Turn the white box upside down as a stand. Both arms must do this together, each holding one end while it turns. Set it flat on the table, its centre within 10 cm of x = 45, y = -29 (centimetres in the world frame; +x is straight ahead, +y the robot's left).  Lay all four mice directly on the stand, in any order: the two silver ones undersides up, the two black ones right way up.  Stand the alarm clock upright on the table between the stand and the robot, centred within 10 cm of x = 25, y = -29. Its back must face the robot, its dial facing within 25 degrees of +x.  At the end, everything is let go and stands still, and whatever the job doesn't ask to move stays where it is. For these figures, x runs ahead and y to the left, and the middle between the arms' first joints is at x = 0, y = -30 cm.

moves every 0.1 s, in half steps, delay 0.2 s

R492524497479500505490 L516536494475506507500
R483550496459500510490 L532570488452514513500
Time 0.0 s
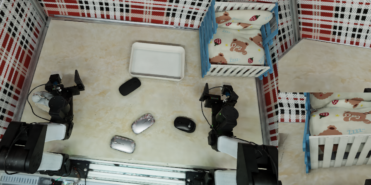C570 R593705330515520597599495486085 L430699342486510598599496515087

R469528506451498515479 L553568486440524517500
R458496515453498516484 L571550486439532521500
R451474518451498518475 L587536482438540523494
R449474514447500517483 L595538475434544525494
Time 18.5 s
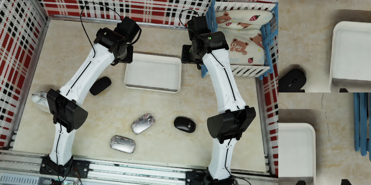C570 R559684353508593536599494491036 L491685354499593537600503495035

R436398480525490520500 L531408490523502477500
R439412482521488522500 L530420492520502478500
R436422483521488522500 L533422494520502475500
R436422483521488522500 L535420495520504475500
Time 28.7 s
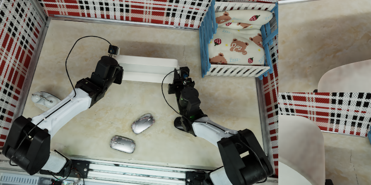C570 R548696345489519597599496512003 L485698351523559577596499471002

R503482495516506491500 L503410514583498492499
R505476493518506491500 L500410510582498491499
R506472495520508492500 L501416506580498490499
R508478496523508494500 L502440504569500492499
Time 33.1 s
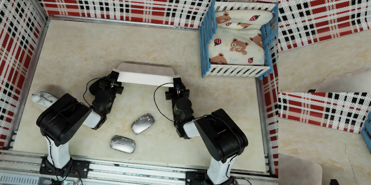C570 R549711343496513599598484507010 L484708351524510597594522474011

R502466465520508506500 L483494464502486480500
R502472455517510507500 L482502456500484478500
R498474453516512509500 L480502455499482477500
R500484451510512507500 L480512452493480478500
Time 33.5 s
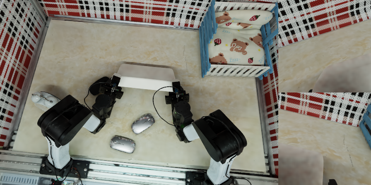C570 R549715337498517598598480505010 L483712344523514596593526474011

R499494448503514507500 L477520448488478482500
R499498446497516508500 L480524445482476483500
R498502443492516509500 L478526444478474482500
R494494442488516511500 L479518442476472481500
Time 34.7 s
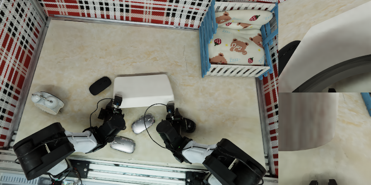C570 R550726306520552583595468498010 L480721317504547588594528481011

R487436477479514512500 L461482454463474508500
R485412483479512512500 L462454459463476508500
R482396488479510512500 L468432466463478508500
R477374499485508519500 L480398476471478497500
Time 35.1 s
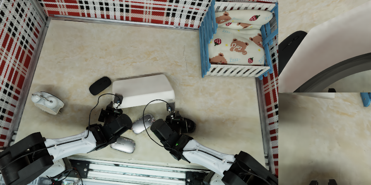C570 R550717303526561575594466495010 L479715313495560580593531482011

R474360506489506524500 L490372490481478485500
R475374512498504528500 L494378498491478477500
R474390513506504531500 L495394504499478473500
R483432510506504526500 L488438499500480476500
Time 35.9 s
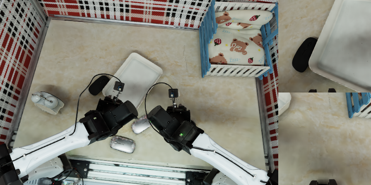C570 R548696303526567569595469494010 L480695313493568573594530481011

R473462518513502526500 L498474503504482476500
R476464517513500523500 L499476502504482476500
R484474513511500520500 L499482502504486481500
R489486509506500512500 L499492502503488485500
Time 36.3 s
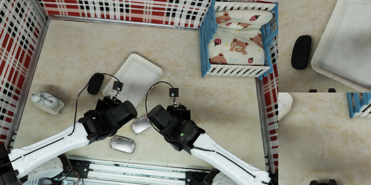C570 R546693304522567571597475493010 L480692313494567574595526484011

R492496504 L500500500501492491500
R495500504 L500502500500494493500
hold
hold
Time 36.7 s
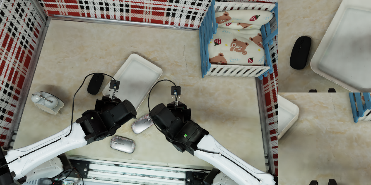C570 R544691305519566573598481492010 L480691313494567574597520489011

R500504500
R501504498
R501504498
R501504498
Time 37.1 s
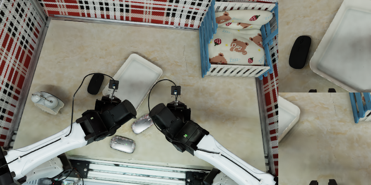C570 R544691306518566573598481492010 L480691313494567574598519490011

R501504498
R501504498
R501504498
L504526491478480475504
L506552480456460448500
L508564481439436429511
L510572482432422422509
L510570485430412422513
L511568484429406427509
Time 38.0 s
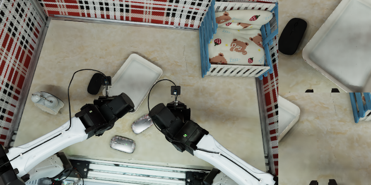C570 R544691306518566573598481492010 L480698313499582557599492514022

L510564490433408435508
L511558495437412440500
L511558505453430455500
L513558514467448467500
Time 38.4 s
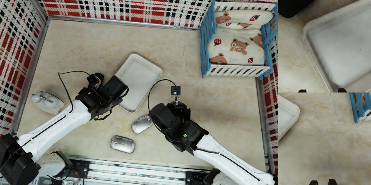C570 R544691306519566573598481492010 L480707314508595532574473562033

L520564514480470479500
L521570515490484486500
L514580507492492494500
L507588500491496499500
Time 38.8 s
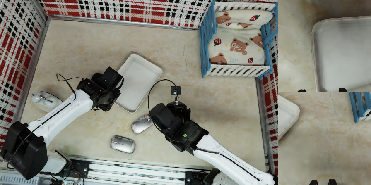C570 R544691305519566573598481492010 L481714317515596523555473579033

L503576495491498503500
L497562491491498503500
L498540492493498503500
L497528491493498503500
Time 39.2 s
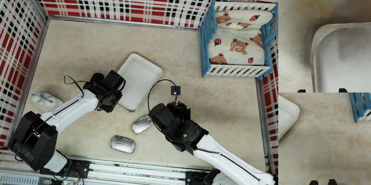C570 R544691305519566573598481492010 L482725317515597520554476580033

L495522489493498503500
L495522487493498503500
L495522487493498503500
L493522485492498504500
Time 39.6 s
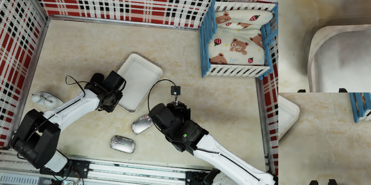C570 R544691305519566573598481492010 L482725318515597520554475580033

L495518487492498504500
L495512489493500503500
L497506491
L497502493
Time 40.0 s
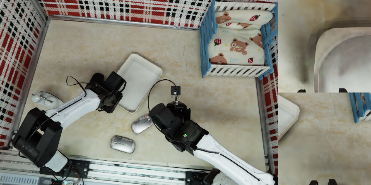C570 R544691306519566573598481492010 L482728317514597518553477581033

L497502493
hold
hold
hold
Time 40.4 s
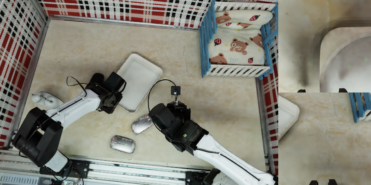C570 R544691306519566573598481492010 L481728316513598517554478582033

hold
hold
hold
L501500503501500498467
L501500503501500498467
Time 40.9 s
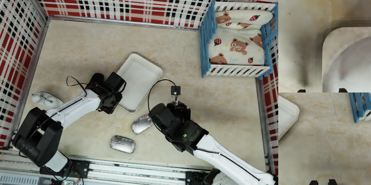C570 R544691306519566573598481492010 L481728316513598517554479582033

L502500501501500498486
hold
hold
hold
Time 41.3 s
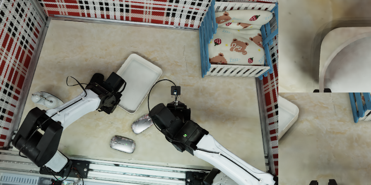C570 R544691306519566573598481492010 L481728316513598516554479581002

hold
L500500500500502500499
L504498501499520502499
L509496504499536502499
L509494523501566503499
L509494540498588503499
L502494564499600502499
L497494575499604502499
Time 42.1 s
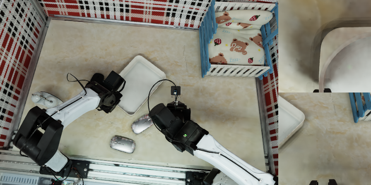C570 R544691305519566573598481492010 L482728318516598512570480569002

R499504497494498498500 L494492579499604502499
R500508493489496498500 L499492579499604502499
R497500498474494502506 L509494579500596500499
R491490506462494506506 L514494578500590500499
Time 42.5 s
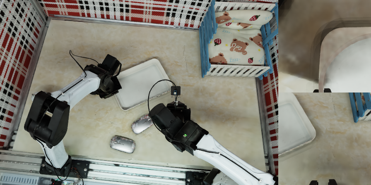C570 R545692305520567571597478493011 L480728334520598503594480526002

R485458533455498515514 L516496565501568498499
R480438547453500523511 L516496557504548498499
R482432551452500528516 L510496531504530498533
R483438542452500528511 L505496521504518498533
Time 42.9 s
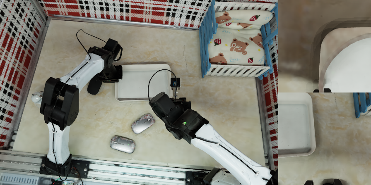C570 R544686312518578560598482493025 L482728345521598497598479498002

R485448536457498527510 L503496509501510498523
R483452535465498527505 L503496509501506498500
R487462530475498522500 L504496508
R487468525485498519500 L503496507
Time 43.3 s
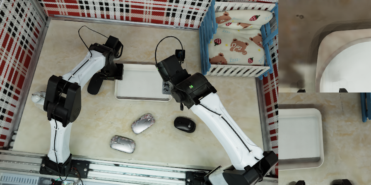C570 R542674324509588547599494491039 L483728346521598497597479492034

R489484505489498512500 L503496507
R491492496492496509500 L501496503
R492498490493496507500
R493494495495498507500
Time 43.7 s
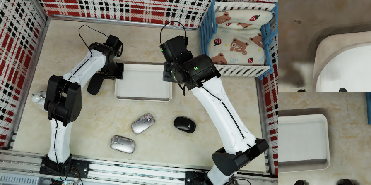C570 R541671328505590543600499490040 L483728348521598498597479490034

R491494499497498508500
R493492500499498509500
R494494501498498506500
R497496501
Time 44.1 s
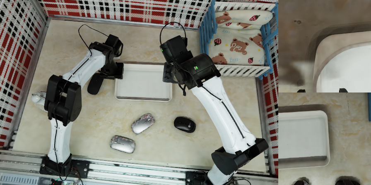C570 R540671327503591541600500491040 L483728347521598497597479490034

R497496501
hold
hold
hold
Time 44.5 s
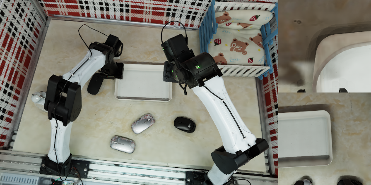C570 R540670327502591541600502492040 L483728347521598497597479490034

hold
R497536508487490505500
R493568517472480510500
R503614531457478514500
R509642540447478517500
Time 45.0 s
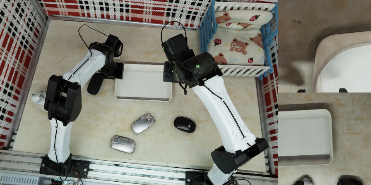C570 R540673328499593537600503494040 L483728347521598497597479490034

R511648544445480523495
R512642547448482530495
R509632554463488533500 L500500490493498500500
R506628558473494532500 L496500481487496501500
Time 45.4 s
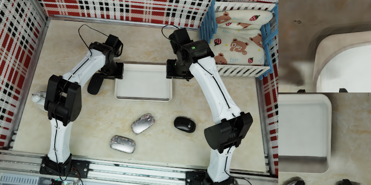C570 R545698338491599509600509498036 L483728347521598497597479490034

R495612535483496525500 L498500479482494502500
R484598523491496516500 L498500482479492502500
R478570497493496510500 L498500492484492501500
R477556484493496507500 L499500494487494501500
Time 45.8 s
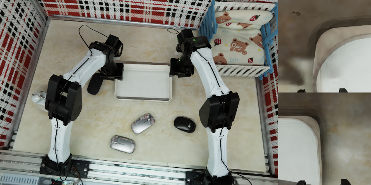C570 R549720346480598495598520496035 L483728346521597492597478493034

R481542482492496504500 L497500493492496502500
R482528483493496503500 L498500496494496501500
R482516488496496502465 L499500494496496499466
R483514486496496502465 L498500496496496499466
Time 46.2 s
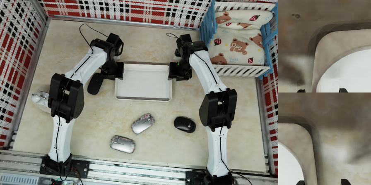C570 R549725345479598494598521495035 L483728346521597489597478494034

R485514483494496501485 L498500496497496501485
R494514484496498499500 L492500497
R494514484496498499500 L492500497
R494514484496498499500 L492500497
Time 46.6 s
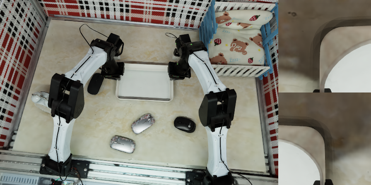C570 R547725345478597494597522496003 L484728346522597489597477495002

R494514484493496500498 L492500497
R494514484493496500498 L492500497
R494514484493496500498 L494502498
R494514484493496500498 L495500497
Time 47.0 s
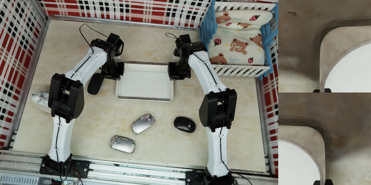C570 R547725345478597494597522496003 L484728346522597489597478496002

R496514485493496500498 L495500497
R496514485493496500498 L495500497
R495514487493496500498 L495500497
R495514487493496500498 L495500497
R495514487494496498498 L497500498
R495514487493496500498 L497500498
R496514485493496500498 L497500498
R496514485493496500498 L497500498
R496514485493496500498
R496514485493498500498
R496514485493498500498
R496514485493498500514
R497514486493498500508
R496512488494498498505
L508500503
R505492503 L509500504
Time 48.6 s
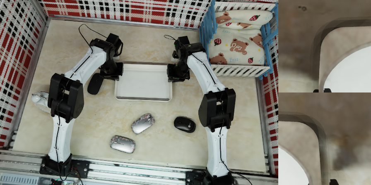C570 R546727343477597491597523497010 L482728345520597487598479497002

R507490505 L509500504
R507490505 L509502504
R507490505 L508502503
R502490504 L508500503
R502490504 L508500503
R502492504 L508502503
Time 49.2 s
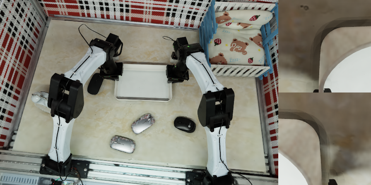C570 R546727343478597490597522497010 L482728345520597487598479497002

R501494506 L507500505
R499496504 L506500502
R499496504 L506500502
R499496504 L504500501
R499496504 L504500501
R498496503
R499496502
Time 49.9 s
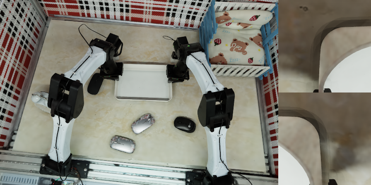C570 R546727343478597490598522497010 L482728345520597488598479497002

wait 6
R498498503502500501490
R496498502502500501490 L503500499
L504500501
L504500501
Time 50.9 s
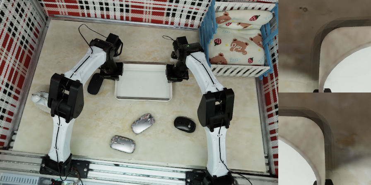C570 R545727343478597491598522497003 L483728345520597488598479497002

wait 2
L503500499
R501498498
R501494498 L501496498498500499499
R502490497 L499492497
R500474510508502498498 L501476506506502499499
R500456522517502500498 L501458516513502499499
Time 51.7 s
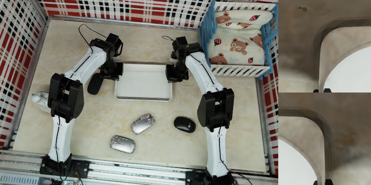C570 R545727343478597491598522497003 L483728345520597488598479497002

R496434531532506500498 L502436526528504498499
R490414539547508503498 L501414537543506498499
R484408523549508502498 L496402538553506497499
R480414511548508504498 L492398540559506499499
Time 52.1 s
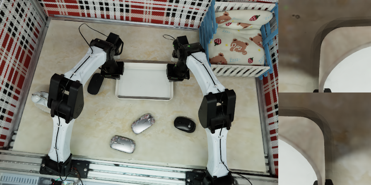C570 R547722344481598499598519497003 L485725347523597495597477493002

R480434498534504504509 L488410538562506499499
R480452486522498503500 L489420541563502500499
R482462490511494502500 L491424545566502499499
R487468491504492501500 L493420546569500499499
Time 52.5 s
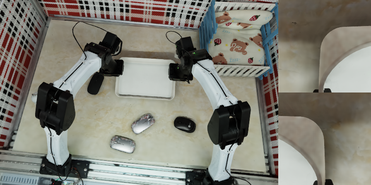C570 R547711342483597517598517498003 L484715348527595517596476485002

R490466493501492498500 L493414546572498501499
R492462497502490497500 L495408545573496499499
R494456501503490495500 L497402547576496496499
R494456501503488495500 L497400547577496494499
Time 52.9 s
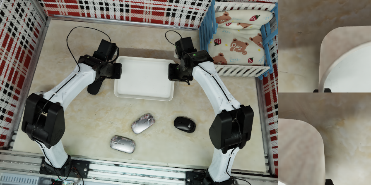C570 R546708340483597517599517500003 L484712348527589536596479480002

R494460505506490495500 L498400545577496494499
R493464510507490493500 L499398543577496494499
R492464526518492495500 L499398540578496496499
R489460541528494495500 L498394538579496494499
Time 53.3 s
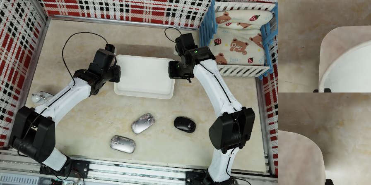C570 R546702341485597520599514505003 L483706350530574560595482475002

R488458543541496497500 L499394533579496494499
R488452543550498498500 L504392529579498494499
R493456527549498500490 L507404522571500496499
R492460522543498501498 L503416517560500498499
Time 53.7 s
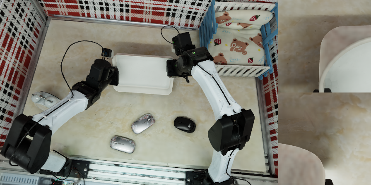C570 R545700343489595530599509509003 L482704351529559575596486474002

R490470518535498502498 L501426513550500501499
R488476514525498503498 L498436511539500503499
R489480512519498504498 L496442509531500504499
R490484508515496503498 L497450508527500507499
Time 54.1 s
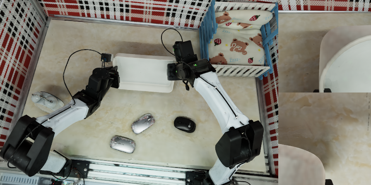C570 R545698342490590544599506510002 L483702351530546584595488472002

R490488500511496502498 L497456505523500506499
R490486500508496503498 L497458505521500505499
R491484503508496503498 L495458507521500505499
R489484505508496503498 L496456509520500506499
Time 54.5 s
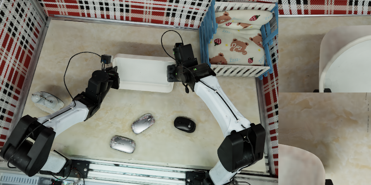C570 R545699342490589545599506510002 L483702350530544585595489472002

R489484505508496503498 L496456509520500506499
R491484506505496503498 L496456509518500505499
R491484506505496503498 L496456509518500505499
R491486506505496503498 L497458508518500505499
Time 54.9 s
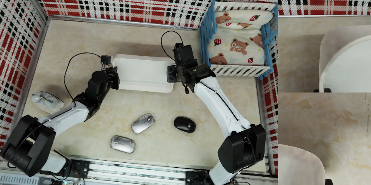C570 R545699342490588546599506510002 L483702350530543585595489471002

R492488504 L498464506514500505499
R494494501 L499474504511502502499
R497500498 L503486502506502502499
R498504496 L503492502
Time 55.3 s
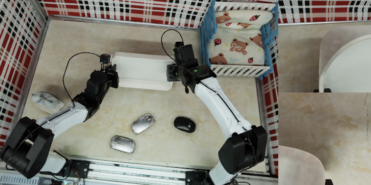C570 R544696343489586549599507510002 L482698351529539588596493472002

R498504496 L504494501
R498506496 L504496501
R499506494 L504496501
R499508494 L504498501
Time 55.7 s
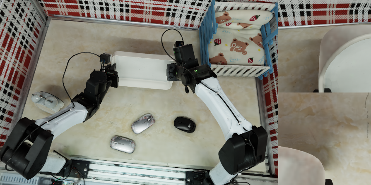C570 R544696343489586550599507510002 L482697352528538588596494472002

R499508494 L504500501
R499506494 L504500501
R498506496 L504500501
R498506496 L504500501
R499506497
R499506497
R499506497
R497506498
R496492517516498499498 L503492502504502501509
R495478535532500500498 L502486504509502501500
R498474535543502498498 L502486504513502502500
R501466534552504495498 L502488501513500499500
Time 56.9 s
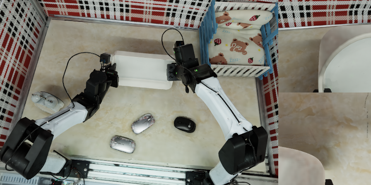C570 R544696344488585551599508511002 L482696352529536589595497470003

R500460532556504493498 L503490499512498496500
R498454530561504489498 L502494501509496497500
R500450529564506488498 L502498501508494496500
R501448527565506487498 L503500499508494496500
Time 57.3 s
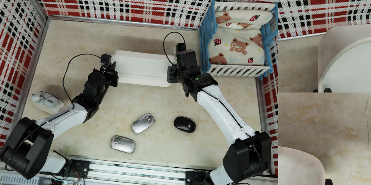C570 R544696345486576563599508512002 L482693352529529591595503468003

R500448524564506488498 L501504498508494496500
R500446524566506489498 L501506498508494496500
R501446520567506490498 L501506498508494496500
R502442518567508490498 L501508498508494496500
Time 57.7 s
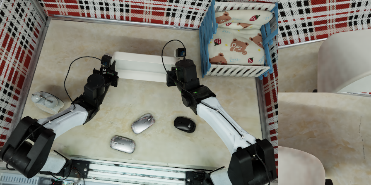C570 R544695345488561578599503513002 L481691353528523593595507469003

R503440514566508492498 L501508498506494495500
R502436511566508492498 L501508498506494495500
R504436505567508495498 L502510497506494495500
R504436501567508495498 L501512496508494496500
